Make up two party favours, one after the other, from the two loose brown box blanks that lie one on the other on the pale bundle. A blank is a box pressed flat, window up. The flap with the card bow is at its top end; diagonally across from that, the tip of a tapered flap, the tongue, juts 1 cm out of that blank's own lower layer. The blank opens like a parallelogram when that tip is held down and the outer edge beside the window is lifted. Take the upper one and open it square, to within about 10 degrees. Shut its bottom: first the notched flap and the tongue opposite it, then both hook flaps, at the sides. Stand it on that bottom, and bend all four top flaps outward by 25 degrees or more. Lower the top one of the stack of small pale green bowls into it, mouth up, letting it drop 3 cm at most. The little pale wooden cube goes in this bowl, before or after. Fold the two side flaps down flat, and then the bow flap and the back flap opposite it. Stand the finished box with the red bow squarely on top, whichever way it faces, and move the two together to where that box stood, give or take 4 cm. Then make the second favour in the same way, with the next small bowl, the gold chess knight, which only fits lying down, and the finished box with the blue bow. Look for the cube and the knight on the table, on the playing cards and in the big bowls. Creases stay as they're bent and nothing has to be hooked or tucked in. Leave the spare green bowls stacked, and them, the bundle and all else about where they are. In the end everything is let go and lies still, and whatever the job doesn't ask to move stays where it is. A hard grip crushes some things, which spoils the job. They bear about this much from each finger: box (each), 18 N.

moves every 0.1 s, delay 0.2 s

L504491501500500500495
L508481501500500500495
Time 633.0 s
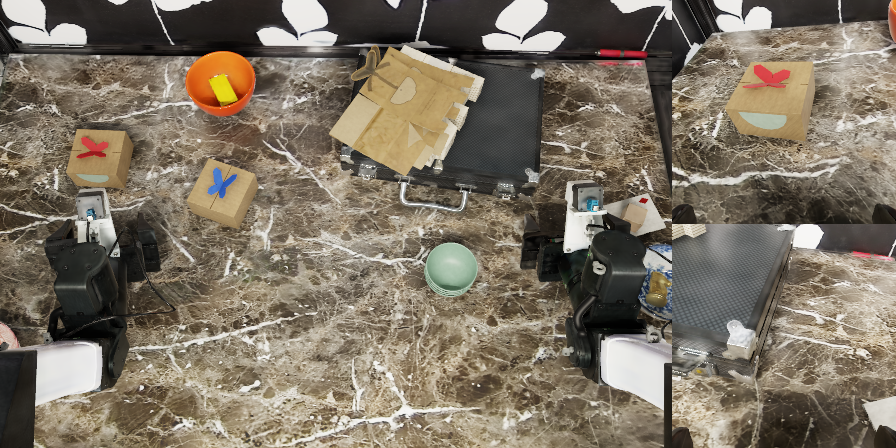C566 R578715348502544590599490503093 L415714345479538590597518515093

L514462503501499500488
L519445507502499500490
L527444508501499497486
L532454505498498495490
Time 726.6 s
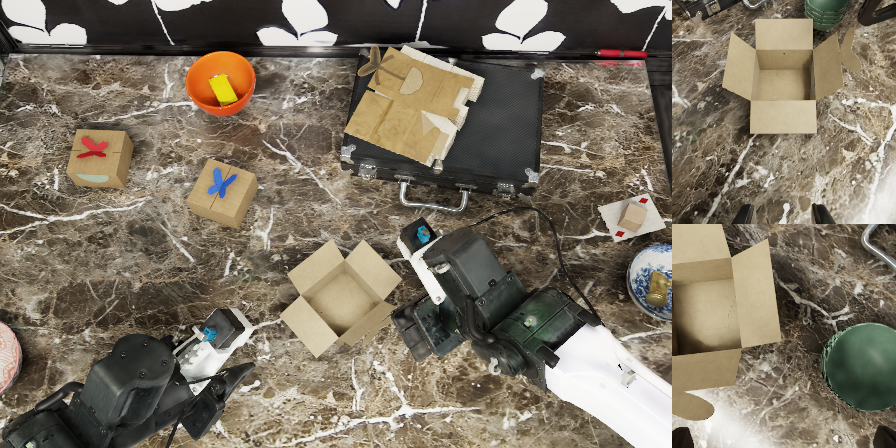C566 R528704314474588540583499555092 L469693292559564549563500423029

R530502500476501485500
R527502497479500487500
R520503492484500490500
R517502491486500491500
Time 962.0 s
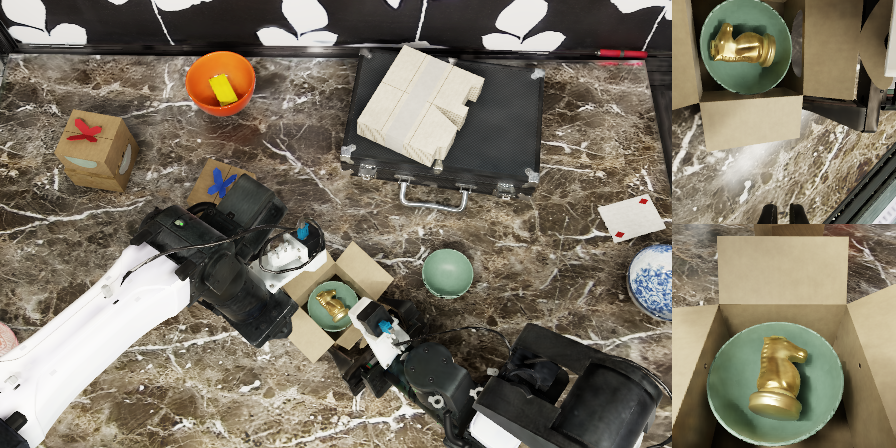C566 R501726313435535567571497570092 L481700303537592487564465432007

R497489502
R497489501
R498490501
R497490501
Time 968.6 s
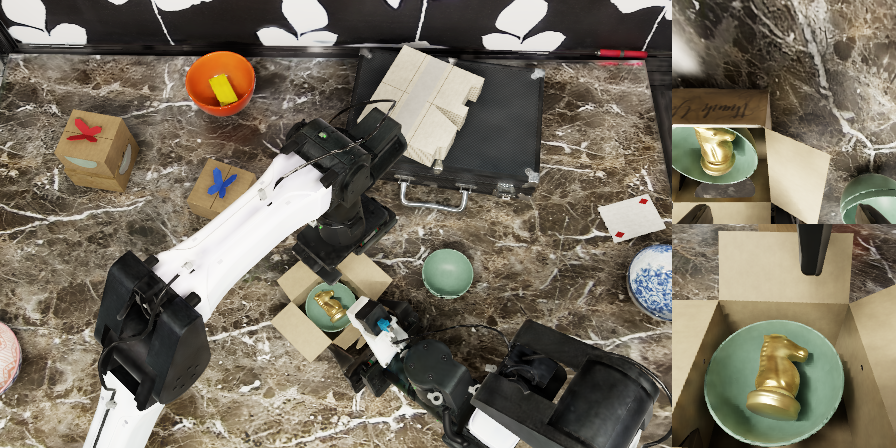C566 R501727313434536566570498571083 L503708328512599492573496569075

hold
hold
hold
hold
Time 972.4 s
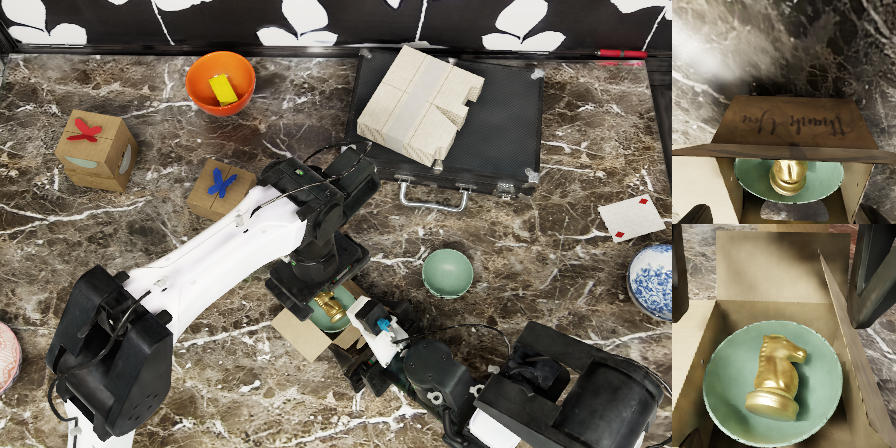C566 R501727313434536566570498571083 L493713317508599488573502568075

L495497500502500498500
L498498502503500498500
L500497504503500498500
L499499503503500498500
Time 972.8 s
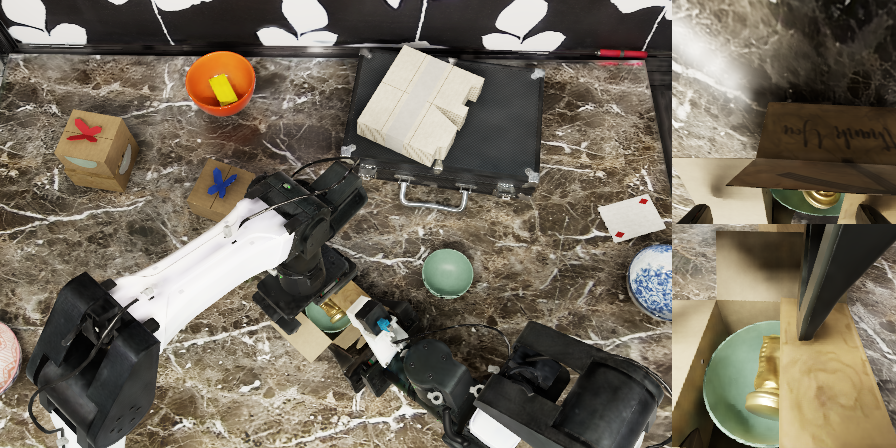C566 R501727313434536566570498571083 L489715314508599487573503568075

L499499503503500498500
L499501503503500498500
L499500503502500498500
L499500502
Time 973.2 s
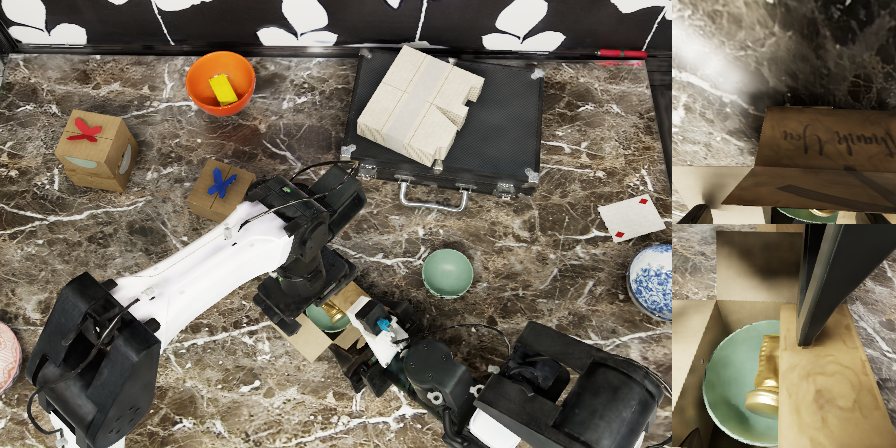C566 R501727313434536566570498571083 L489716314508599488573502568075

L499499502
L499499503
L499499503
L499499503
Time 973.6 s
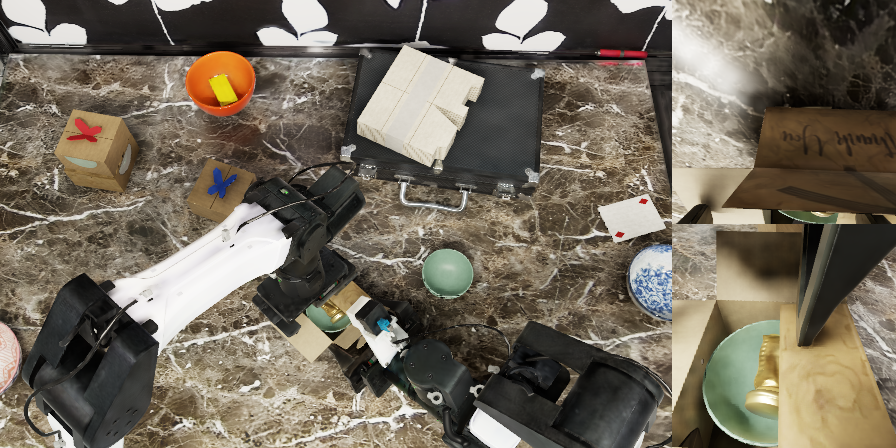C566 R501727313434536566570498571083 L489716314509599488573501568075

L499499502
L499499502
L499499502
L499499502
L499499502
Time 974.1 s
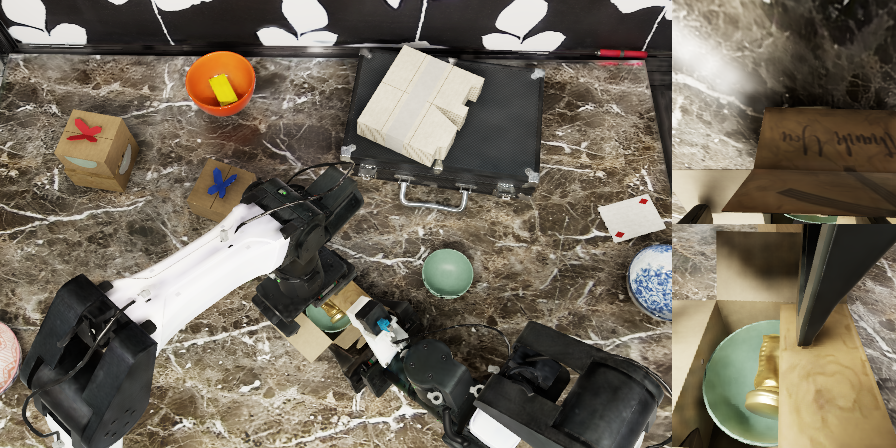C566 R501727313434536566570498571083 L489716314510599488573501568075

L497495500504500498500
L495490498507500495500
L490488492511500491500
L487485488514500488500
L488487487516501485500
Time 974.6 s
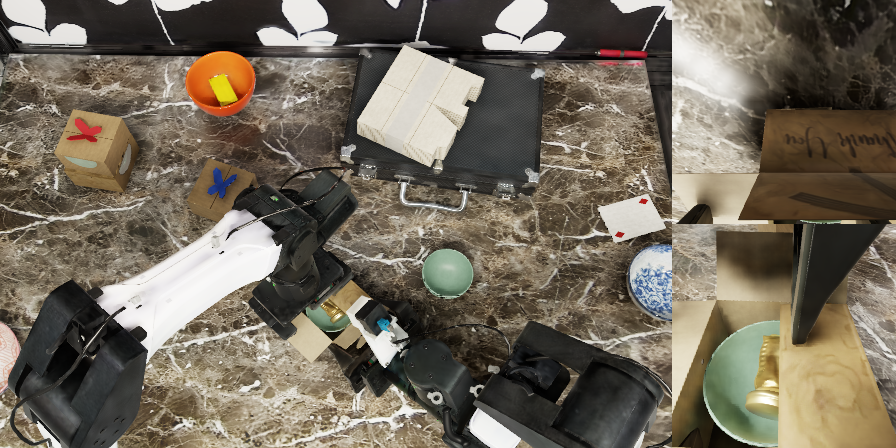C566 R501727313434536566570498571083 L488716313513599492573496568075

R500503500 L493489491518501483500
R500503500 L500496498517501484500
R500503500 L506500502516502484500
R500503500 L513502508514502485500
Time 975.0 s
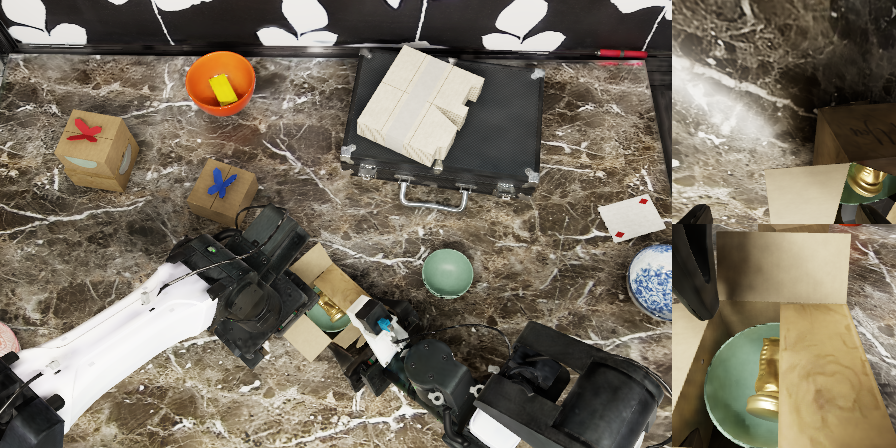C566 R500726313434535566570498571083 L479715306524597505571479568075

R500503500 L515501510513502486500
R500503500 L516499511512502487500
R500503500 L515498511511502488500
R500502500 L518495514509503490500
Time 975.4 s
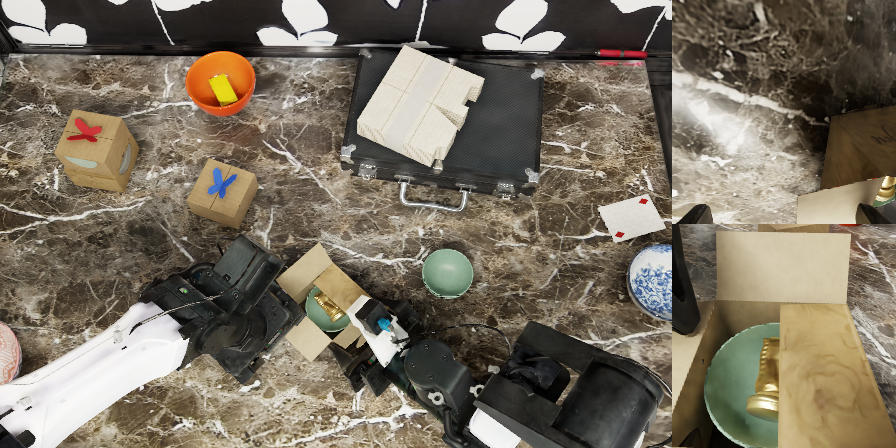C566 R501726313434535566570498571083 L478719305533593515568466565075

L522493518507503492500
L525491521505502494500
L525493521503502495500
L522492516503502496500
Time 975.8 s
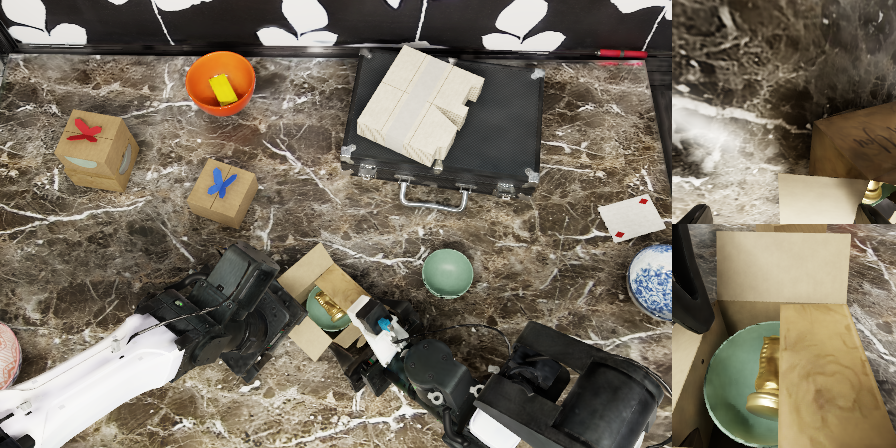C566 R501727313434536566571498571083 L480721307539590521565458563075

L517491511502502496500
L514488507501502497500
L514484507500502498500
L515477507
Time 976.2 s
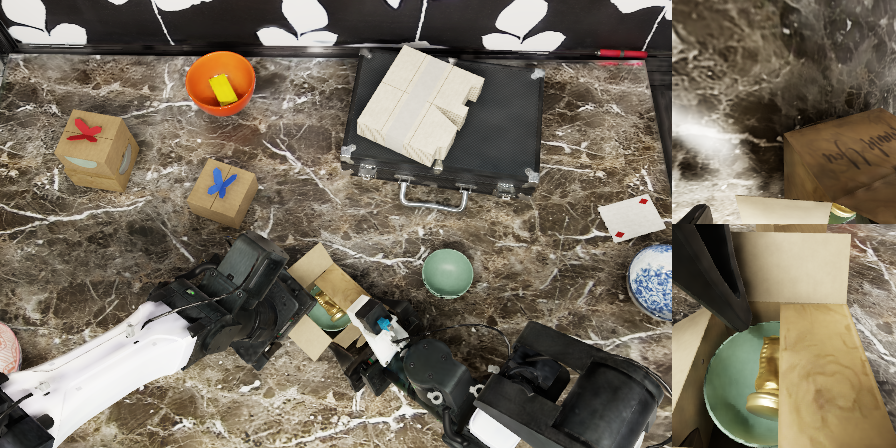C566 R501727313434536566571498571083 L483720311540589522565456562075

L513474505498502500500
L514475505494502503500
L515477506492502505500
L518483507489502508500
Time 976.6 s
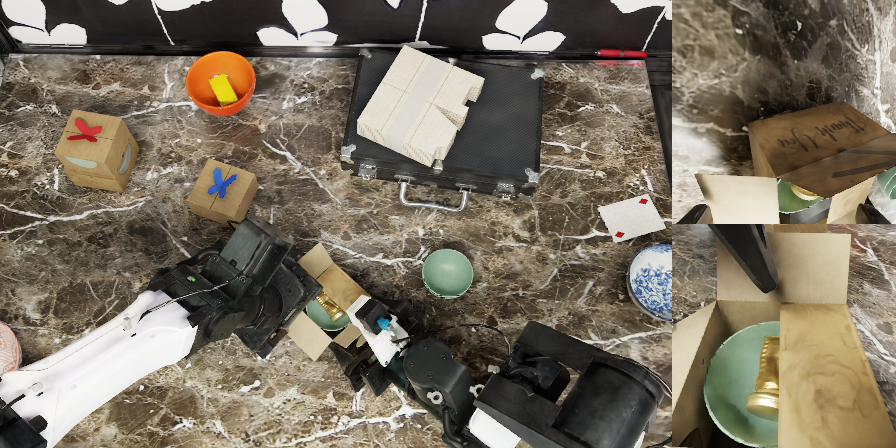C566 R501727313434536566571498571083 L485714314541588523564454561075

L517489505487501510500
L517497505485501511500
L515502505485501512500
L513509503485500512500
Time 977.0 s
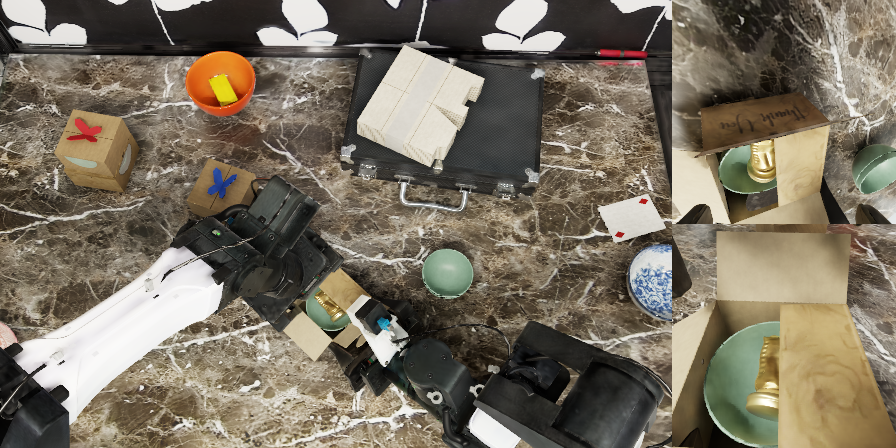C566 R501727313434536566571498571083 L491707320536592516568462563075

L510512500487500512500
L508512497488500511500
L505511495491500508500
L503510494494500505500
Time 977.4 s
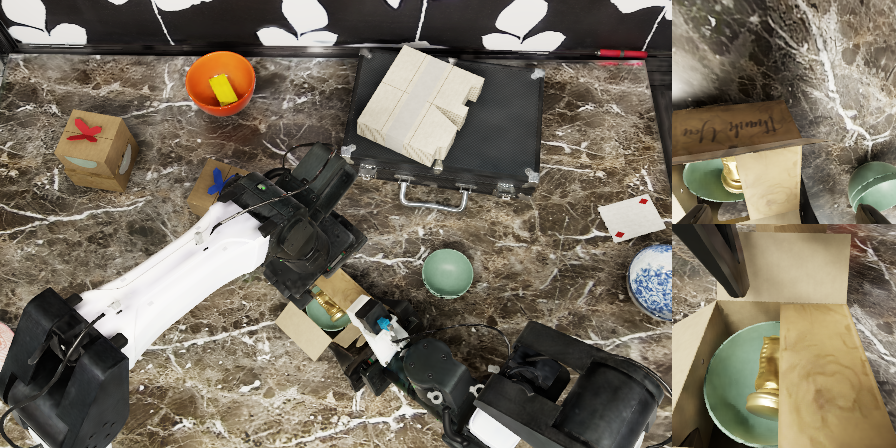C566 R501727313434536566570498571083 L496709325527596506571476567075

L502509493495500504500
L503510494496500503500
L504513495496500503500
L505513495497500503500
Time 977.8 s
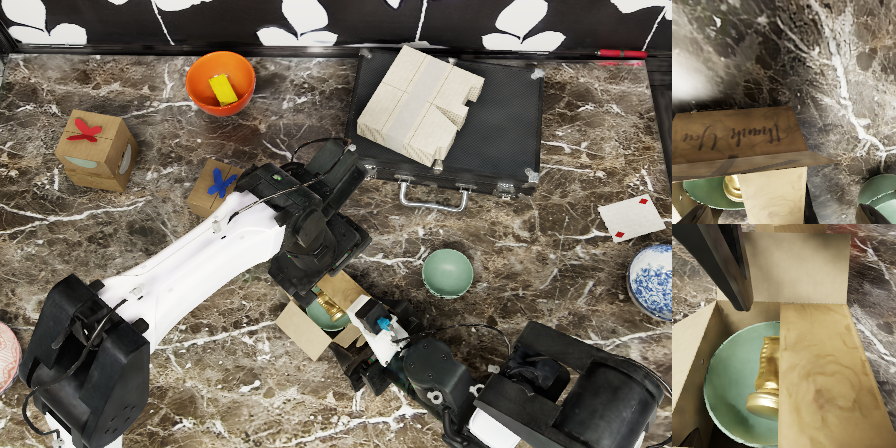C566 R501727313434536566570498571083 L496711325523597502572482567075

L505511496497501502500
L505508496498501502500
L505507496
L505506496
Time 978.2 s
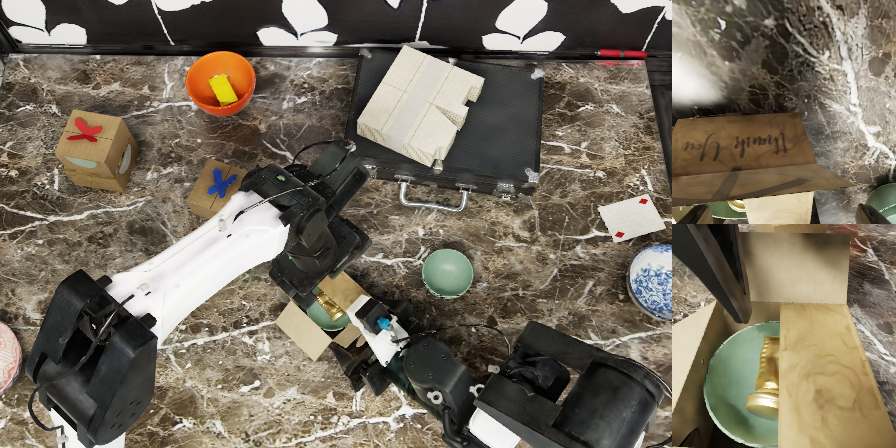C566 R501727313434536566570498571083 L496714324521598501572484568075

L505506496
L505506496
L505505496
L503501498
